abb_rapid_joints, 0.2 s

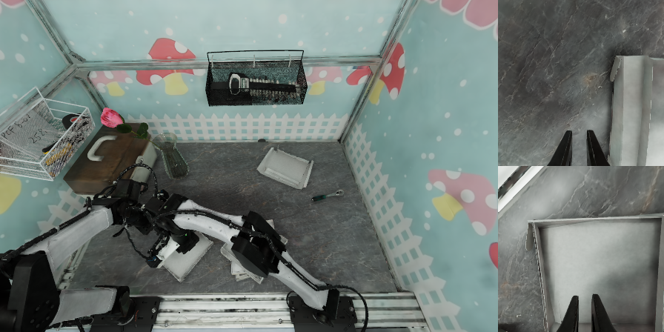R joints 66 138 124 -73 -12 -77, 173 148 60, -16 14 -98, 63 78 1, 12. L joints -2 79 44 -40 9 34, 267 267 57, 24 -18 -95, -60 -80 0, 12. Camera -53 -79 796, 62 0 -78, 0 -100 0
T_ROB_R: MoveAbsJ [65.7,138.3,124.3,-72.7,-11.7,-76.7], vmax, fine, tool0;
T_ROB_R: g_MoveTo 11.7;
T_ROB_L: MoveAbsJ [-2.4,79.5,44.5,-40.1,9.3,34.0], vmax, fine, tool0;
T_ROB_L: g_MoveTo 11.9;

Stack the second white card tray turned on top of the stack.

T_ROB_R: MoveAbsJ [66.9,132.9,117.6,-73.9,-6.3,-76.2], vmax, fine, tool0;
T_ROB_R: g_MoveTo 17.4;
T_ROB_L: MoveAbsJ [-8.1,77.7,47.0,-48.6,5.3,28.3], vmax, fine, tool0;
T_ROB_L: g_MoveTo 17.3;
